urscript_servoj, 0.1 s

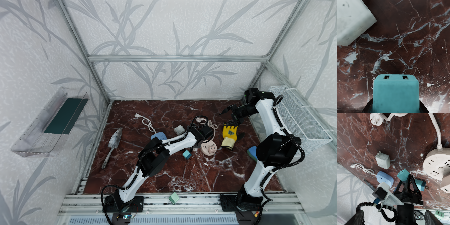R joints -8 113 113 -86 -39 46, 393 -252 215, 14 60 -79, -75 -45 -48, 65. L joints -55 130 106 -51 -21 -48, 329 -67 47, 41 3 -91, -6 -100 -6, 40. Camera -80 77 864, 63 -1 -78, -1 -100 1
servoj([-0.1313, 1.9740, 1.9690, -1.4966, -0.6750, 0.8001]) # right
rq_move(77) # right
servoj([-0.9625, 2.2687, 1.8470, -0.8959, -0.3675, -0.8462]) # left
rq_move(146) # left

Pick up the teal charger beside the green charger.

rq_move(74) # right
servoj([-1.0192, 2.0552, 1.5754, -0.6276, -0.5540, -0.7051]) # left
rq_move(183) # left
